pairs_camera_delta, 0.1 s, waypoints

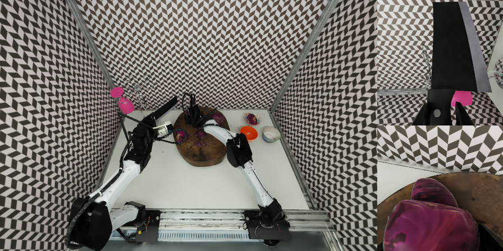R 28 -63 1051, -15 -23 96, 98 -19 10, 83. L -186 -36 774, -2 -73 68, 4 68 73, 31. Camera 882, -2 -62 -78

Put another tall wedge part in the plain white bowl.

R: position x=+12 y=-11 z=-36 rotation rx=+0.7 ry=-0.1 rz=+0.4 grip=-11 | L: position x=+0 y=-1 z=-1 rotation rx=-0.2 ry=-0.1 rz=+0.6 grip=-31
